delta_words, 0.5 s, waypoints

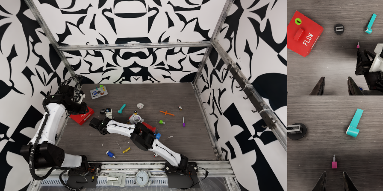R -263 875 450, 0 72 69, 100 0 0, 24. L -401 703 435, 9 94 32, 100 -10 -1, 36. Camera 921, -2 78 62, 100 2 0

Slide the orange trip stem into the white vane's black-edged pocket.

R right 95 up 30 away 79 tipnear 9 ccw 9 tipright 16 open 1 L right 0 tipaway 0 open 1
